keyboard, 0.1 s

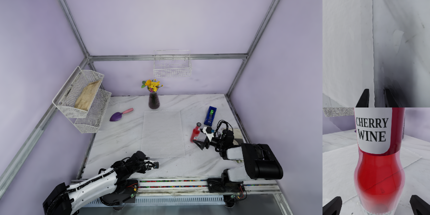R 233 795 425, -83 23 51, 53 1 85, 93. L -95 864 289, 42 76 49, 0 54 -84, 21. Camera 888, -1 76 65, 100 1 0

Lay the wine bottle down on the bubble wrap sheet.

R> a2 w2 L> f2 x1
